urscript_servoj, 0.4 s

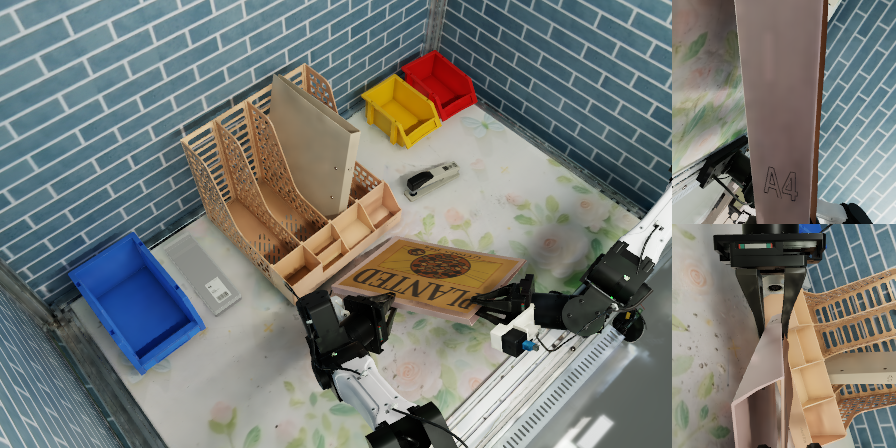R joints 93 67 43 -12 55 -30, 122 5 224, 79 51 -35, 52 -25 81, 13. L joints -15 79 35 -3 61 -78, 246 86 152, 10 -93 -36, 54 -25 81, 17. Camera -40 461 1124, 42 -36 -84, -66 -75 -1
servoj([1.6169, 1.1734, 0.7505, -0.2072, 0.9584, -0.5212]) # right
rq_move(217) # right
servoj([-0.2579, 1.3748, 0.6172, -0.0479, 1.0591, -1.3598]) # left
rq_move(205) # left

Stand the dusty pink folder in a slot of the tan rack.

servoj([1.8265, 1.1170, 0.8351, -0.6995, 1.1311, -0.1990]) # right
rq_move(218) # right
servoj([-0.2249, 1.2657, 0.6648, -0.3393, 1.0235, -1.1634]) # left
rq_move(255) # left
